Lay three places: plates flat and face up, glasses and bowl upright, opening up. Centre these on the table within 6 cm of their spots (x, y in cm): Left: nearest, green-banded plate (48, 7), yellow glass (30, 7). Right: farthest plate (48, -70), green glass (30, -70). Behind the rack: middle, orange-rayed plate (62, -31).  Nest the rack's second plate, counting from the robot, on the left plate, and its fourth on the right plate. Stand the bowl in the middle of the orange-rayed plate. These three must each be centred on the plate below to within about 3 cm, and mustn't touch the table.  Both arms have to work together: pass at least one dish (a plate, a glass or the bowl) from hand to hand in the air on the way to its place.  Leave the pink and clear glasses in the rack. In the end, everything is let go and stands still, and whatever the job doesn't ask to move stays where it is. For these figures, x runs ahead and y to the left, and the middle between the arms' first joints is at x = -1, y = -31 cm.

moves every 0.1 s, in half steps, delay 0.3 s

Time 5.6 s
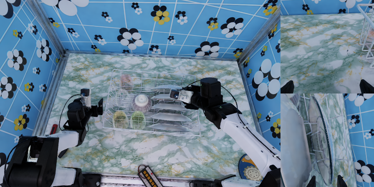C562 R550671342468567567520436574028 L440694345509544589599500490092

R491490524508502506500
R491490524508502506500
R491492524506502506500
R493492526506504506500
R493490522506504506500
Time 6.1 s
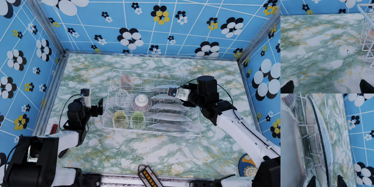C562 R549673346468566568520435573028 L440694345509544589599500490092

R495488518506502504500
R495488516506502504500
R495488514506502504500
R497490512506502504500
R496490510506502504500
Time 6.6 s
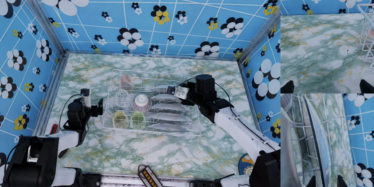C562 R548674348468566568521435573028 L440694345509544589599500490092

R498490510506502504500
R498490508506502504500
R498490508504502504500
R498492508504502504500
R498492508504502504500
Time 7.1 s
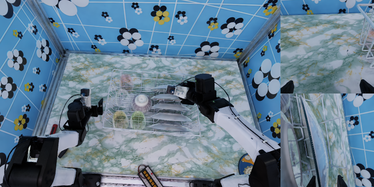C562 R547674349468565568521434573028 L440694345509544589599500490092

R498492508504502504500
R498492508504502504500
R498492508504502504500
R498492506
R498494504
R498496502
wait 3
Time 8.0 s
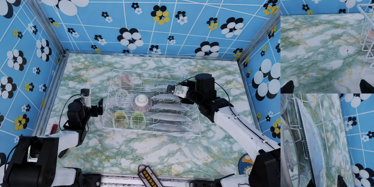C562 R547673350467564570522434571028 L440694345509544589599500490092

R500500500500500502472
R500500500500500500472
R500500500500500500490
R500502496
R500502496
R500502496
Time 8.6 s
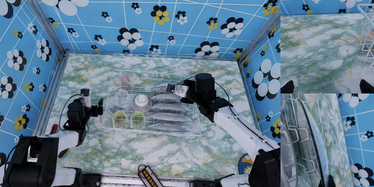C562 R547673351468563571523433570004 L440694345509544589599500490092

R500502496
R500502496
R500500496
R500496496
R500484496
R500472496
R500448496
R498426496
R496404496
R496386496504496504496
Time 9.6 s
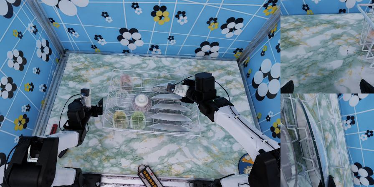C562 R548672351469564570523433571004 L440694345509544589599500490092

R496370496506494506496
R496360496508494506496
R504354498509500512496
R512358499509504516496
R528380501507512524496
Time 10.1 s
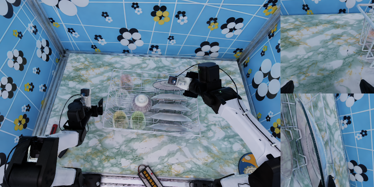C562 R548661351471568568523436574004 L440694345509544589599500490092

R544404502503520532496
R556434504500528538496
R560444501502530544496
R558442501506532550496
R556438500512532552496
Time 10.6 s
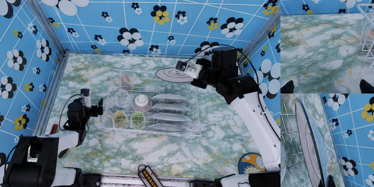C562 R552641352470565569533439572004 L440694345509544589599500490092

R554438496514532553496
R552430496520530553496
R550424500524530553496
R550424502526530553496
R550426504526530551496
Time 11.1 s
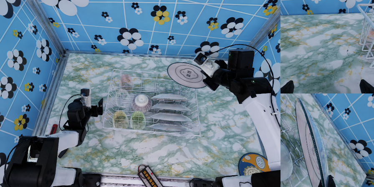C562 R567644352474567569564458565004 L440694345509544589599500490092

R550428504526530551496
R552432504526532549496
R552432504526532549496
R550434504526530547496
R550436504526530547496
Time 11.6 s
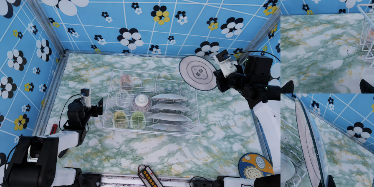C562 R580645351477563574587479544004 L440694345509544589599500490092

R548440504528530545496
R546444504528530545496
R542448504528530545496
R538448504528530543496
R534452504530530543496
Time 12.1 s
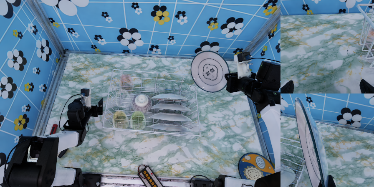C562 R594649350483561578598504518004 L440694345509544589599500490092

R530456505530530541496
R528460505532530541496
R526462507532530541496
R524466507532530541496
R522466507534530539496
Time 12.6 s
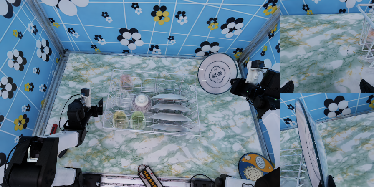C562 R603657348489560579595529491004 L440694345509544589599500490092

R520466509534530539496
R519466511534532537496
R519464513534532537496
R521466515534532537496
R521472517532534537496
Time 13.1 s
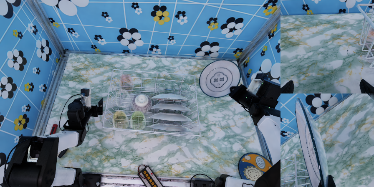C562 R607668346493561579581550469004 L440694345509544589599500490092

R523476517530534535496
R519482519528534535496
R519490519528534537496
R519498519526534537496
R517500517526534537496
